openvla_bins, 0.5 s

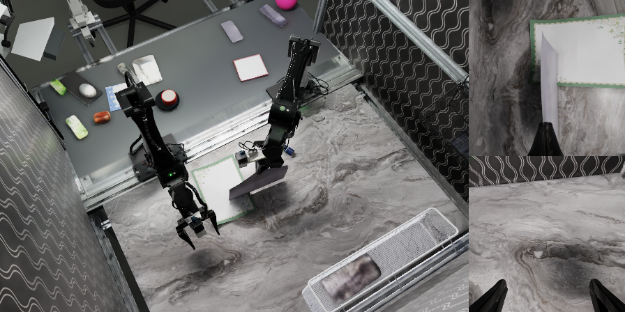R -94 262 1314, 46 87 15, -86 48 -14, 85. L 82 47 1353, -31 69 66, -40 -72 57, 1. Camera 1390, 0 -46 -89

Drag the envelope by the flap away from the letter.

132 123 130 143 121 128 196 157 157 113 123 120 102 0
